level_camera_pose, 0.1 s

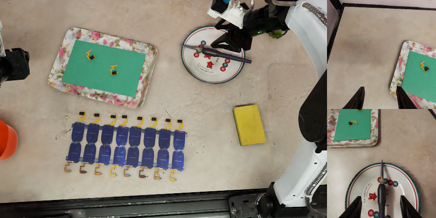R 156 627 384, -66 73 15, 25 3 97, 55. L -364 606 306, -7 73 68, 100 0 10, 50. Camera 750, 2 96 27, 100 -2 0
R539657346434573515525503597055 L409651327493573568600500510050

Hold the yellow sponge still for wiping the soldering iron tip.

R539656346434573515525503597055
